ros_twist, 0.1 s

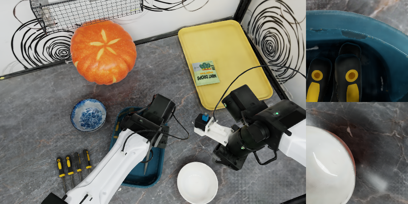R 220 -213 121, -1 31 -95, 55 -79 -26, 25. L 362 -69 33, 24 -15 -96, -51 -86 0, 23. Camera 148 -3 754, 41 -13 -90, -31 -95 0

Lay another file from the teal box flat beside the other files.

right_twist: {linear: {x: 0.000, y: 0.000, z: 0.000}, angular: {x: 0.00, y: 0.00, z: 0.00}}
right_gripper: {position: 0.026}
left_twist: {linear: {x: 0.000, y: -0.003, z: -0.003}, angular: {x: 0.00, y: 0.00, z: 0.00}}
left_gripper: {position: 0.024}
